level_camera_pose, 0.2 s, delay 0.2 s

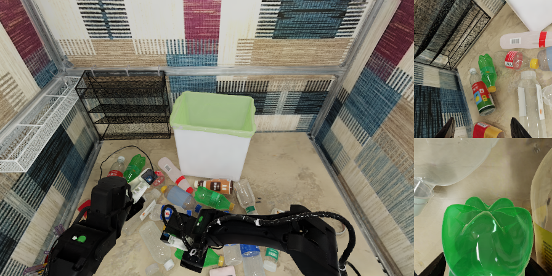R -31 772 224, -14 99 4, 26 0 97, 75. L -226 556 342, -11 51 85, 64 69 -33, 54. Camera 804, 1 71 70, 100 -1 0
R492693306486599504526500597075 L444639336489551585564569467054

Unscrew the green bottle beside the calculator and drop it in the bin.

R493694306486599504526500597075
